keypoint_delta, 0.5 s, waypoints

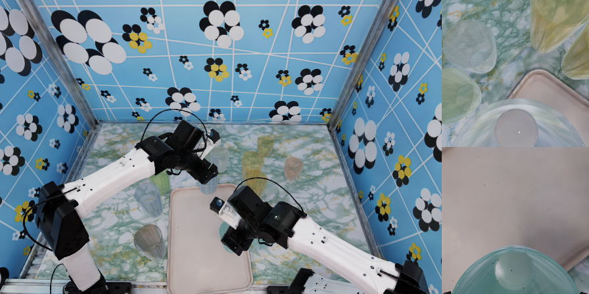R 27 736 286, -40 88 25, 52 0 85, 80. L -55 679 481, 43 81 40, 69 0 -73, 84. Camera 889, -1 77 64, 100 1 0

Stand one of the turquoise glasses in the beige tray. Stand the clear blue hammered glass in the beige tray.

R500499493500497502492499494 L511509491498498505506498499
